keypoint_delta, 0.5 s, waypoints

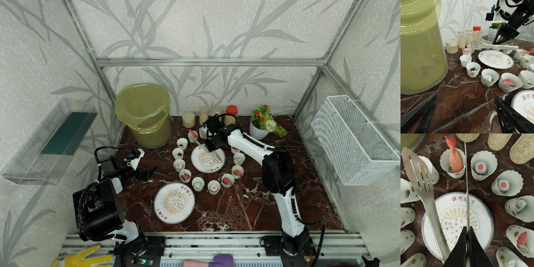R 56 786 559, -21 90 38, 88 0 48, 4. L -250 767 453, 65 31 69, 73 0 -68, 94. Camera 875, 0 77 63, 100 0 0

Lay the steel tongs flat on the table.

R504479499501497508493497503 L500500500500500500500500500
